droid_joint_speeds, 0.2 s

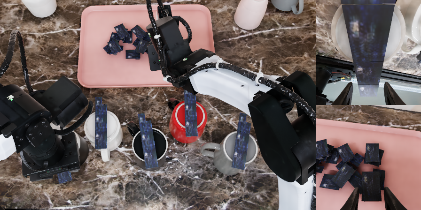R joints 35 120 79 -6 17 17, 464 -32 62, 70 14 -70, 20 -98 1, 39. L joints -38 75 57 -78 8 -53, 127 177 120, -16 -5 -99, 28 -96 0, 47. Camera 5 -9 787, 38 -1 -93, 1 -100 2

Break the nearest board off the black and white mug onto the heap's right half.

[0.00, -0.02, 0.02, -0.04, 0.00, 0.00, 0.57, 0.00, 0.00, 0.00, 0.00, 0.00, 0.00, 0.49]
